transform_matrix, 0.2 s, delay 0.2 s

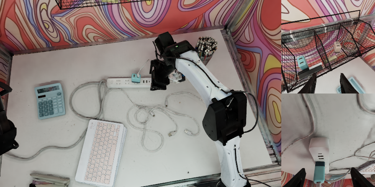R 468 -105 74, 3 39 -92, -99 15 3, 78. L 318 405 386, 43 83 -35, 89 -46 0, 40. Camera 149 -10 792, 35 -5 -94, -15 -99 0
right matrix: -0.147 -0.989 0.030 0.468 -0.910 0.147 0.388 -0.105 -0.388 0.029 -0.921 0.074; gripper: 0.078
left matrix: 0.157 0.888 0.432 0.318 0.308 -0.460 0.833 0.405 0.938 0.003 -0.346 0.386; gripper: 0.040

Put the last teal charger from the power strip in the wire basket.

right matrix: -0.107 -0.994 0.017 0.478 -0.936 0.106 0.335 -0.098 -0.335 0.020 -0.942 0.058
left matrix: 0.196 0.802 0.564 0.330 0.277 -0.597 0.753 0.384 0.941 0.009 -0.340 0.370; gripper: 0.057
